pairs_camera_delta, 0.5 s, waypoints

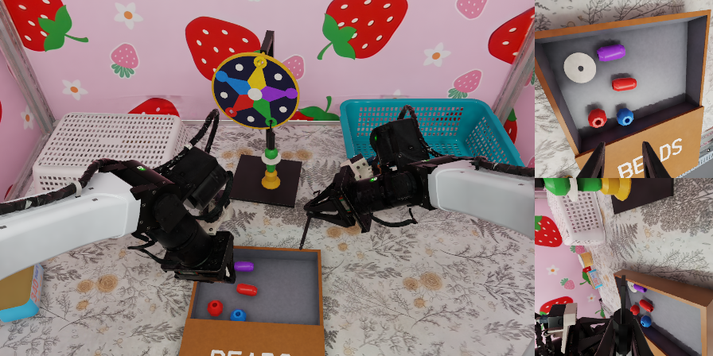R 82 55 744, -79 25 56, 53 74 41, 14. L -76 158 681, 34 61 72, 92 -5 -39, 34. Camera 714, 0 -69 -73

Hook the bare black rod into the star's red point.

R: position x=+2 y=+7 z=-1 rotation rx=-2.1 ry=+0.1 rz=-0.3 grip=-14 | L: position x=-15 y=+16 z=+4 rotation rx=-0.1 ry=-4.4 rz=+23.3 grip=+1
